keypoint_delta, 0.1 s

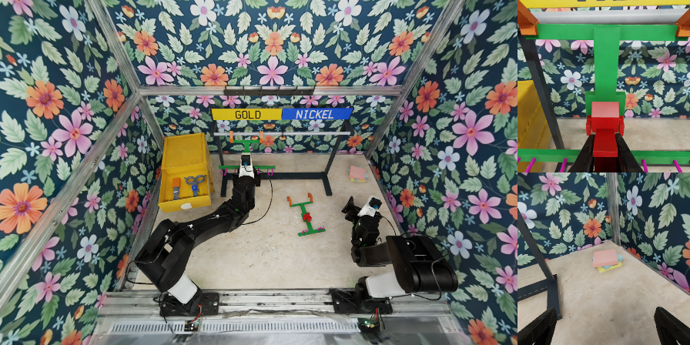R 432 759 457, 37 13 92, 91 14 -39, 89. L -44 614 548, -2 2 100, 100 3 2, 16. Camera 886, 0 77 63, 100 0 0

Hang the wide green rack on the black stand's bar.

R500500500 L500505504489498500518499501
